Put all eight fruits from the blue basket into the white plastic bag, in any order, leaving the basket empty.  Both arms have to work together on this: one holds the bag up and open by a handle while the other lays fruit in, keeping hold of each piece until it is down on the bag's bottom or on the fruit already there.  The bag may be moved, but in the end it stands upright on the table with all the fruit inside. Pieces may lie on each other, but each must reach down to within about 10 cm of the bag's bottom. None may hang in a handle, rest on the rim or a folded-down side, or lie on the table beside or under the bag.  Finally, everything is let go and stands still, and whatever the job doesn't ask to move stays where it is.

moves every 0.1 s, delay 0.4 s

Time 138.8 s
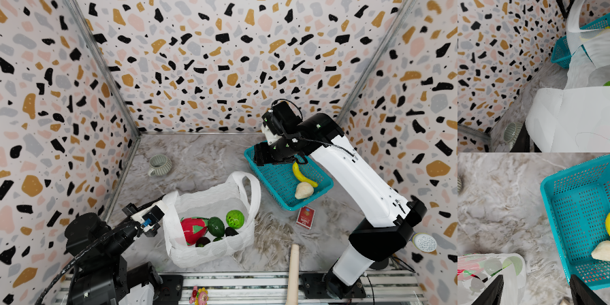C550 R538628351483591538598511518070 L460624315553517583563559449006

R537513504496512491500
R537519505494512489500
R533519504494511489500
R533520504494511488500
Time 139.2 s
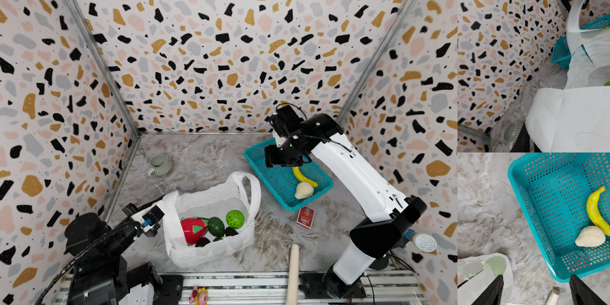C550 R550635352496595532600503506070 L460624315553517583563559449006

R535521503493511488500
R533517502494511488500
R534520503494511488500
R534522502494510487500
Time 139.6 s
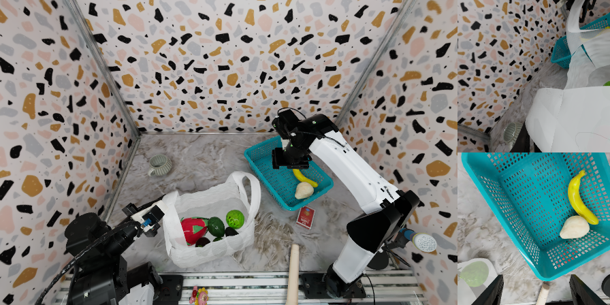C550 R559644354509597522600492496070 L460624315553517583563559448006

R533521502494509487500
R533522503494509488500
R529519504496507489500
R526516504498506491500
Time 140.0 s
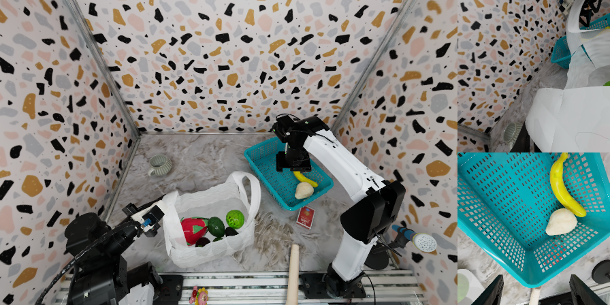C550 R568653354521597511597480487070 L460624315553517583563559448006

R522512505500505492500
R516504505502503494500
R514503506502503495500
R513502505502502496500
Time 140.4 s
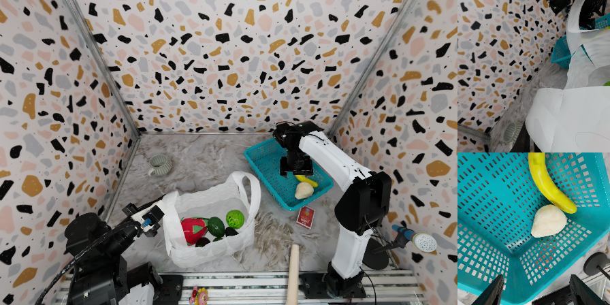C550 R576663355532595500593469483070 L460624315553517583563559448006

R513503505502502497500
R513503504502502497500
R512502505502501497500
R511502505502501497500
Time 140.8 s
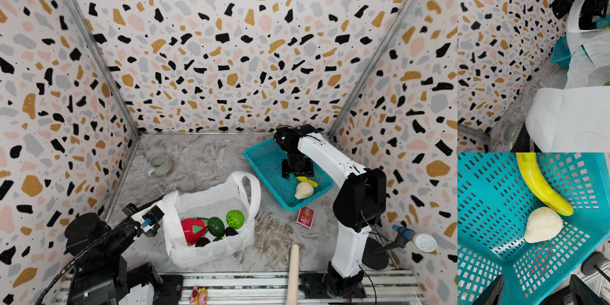C550 R578666356535594498592465481070 L460624315553517583563559448006

R511502504502500497500
R511501503501500497500
R509498503502500497500
R508495503502499497500
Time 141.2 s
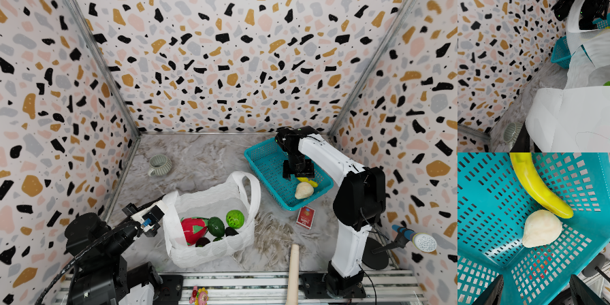C550 R580669357535593498591465480070 L460624315553517583563559448006

R507494502502499497500
R507494502
R507493501
R507493501
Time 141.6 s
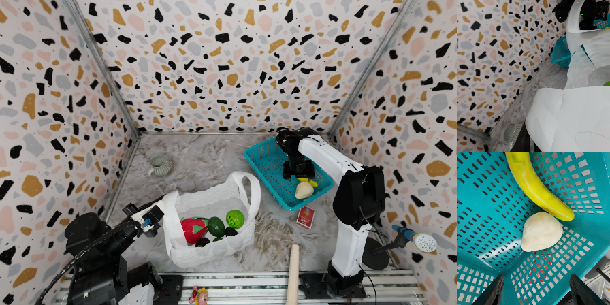C550 R581671357536593497591464479070 L460624315553517583563558448006

R506494501
R504494501
R502495500
R501495500
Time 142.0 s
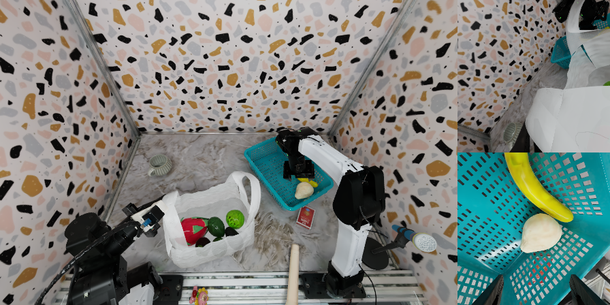C550 R582671357537593498591463479070 L460624315553517583563558448006

R500496499
R500496499
R500496499
R500496499
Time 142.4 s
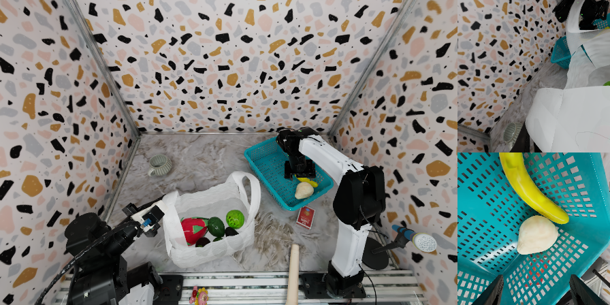C550 R583670358539592498590462479070 L460624315553517583563558448006

R500496499
R500497500
R500498500
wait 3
R505513501501504499510
